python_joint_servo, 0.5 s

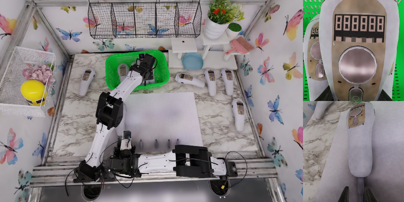R joints 87 127 81 -10 51 74, 151 178 46, 78 32 -53, 12 -92 -38, 20. L joints -29 144 129 -44 -15 -31, 548 50 65, 56 -1 -83, 8 -100 6, 52. Camera -39 40 894, 44 -3 -90, -3 -100 2
right.servo_j([1.526, 2.210, 1.413, -0.171, 0.883, 1.295])
right.gripper.move(0.020)
left.servo_j([-0.500, 2.515, 2.249, -0.764, -0.268, -0.539])
left.gripper.move(0.052)

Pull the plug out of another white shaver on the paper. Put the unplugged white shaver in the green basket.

right.gripper.move(0.021)
left.servo_j([-0.495, 2.488, 2.219, -0.692, -0.274, -0.528])
left.gripper.move(0.070)
